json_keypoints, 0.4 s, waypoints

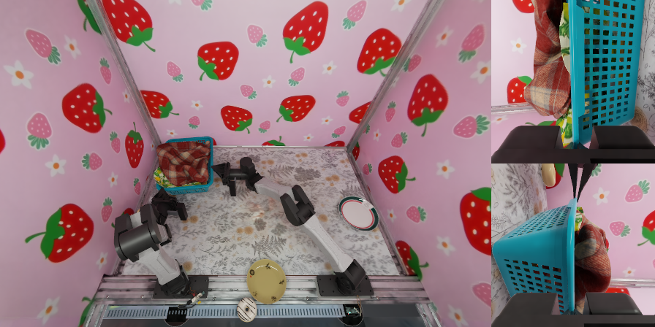R 509 224 105, 5 100 -5, 1 4 100, 3. L 370 450 106, 99 -7 -16, -16 0 -99, 4. Camera -127 72 890, 64 -1 -77, -1 -100 0
{"right": {"points": [502.5, 104.5, 110.1, 508.8, 223.7, 93.0, 509.0, 224.7, 116.3]}, "left": {"points": [251.9, 458.2, 125.2, 368.2, 450.0, 94.5, 372.0, 449.9, 118.2]}}

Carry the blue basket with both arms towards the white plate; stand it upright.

{"right": {"points": [450.3, 92.2, 111.4, 472.0, 209.5, 95.6, 472.5, 210.4, 115.6]}, "left": {"points": [248.3, 474.0, 127.7, 362.7, 449.1, 99.4, 365.7, 448.7, 119.1]}}
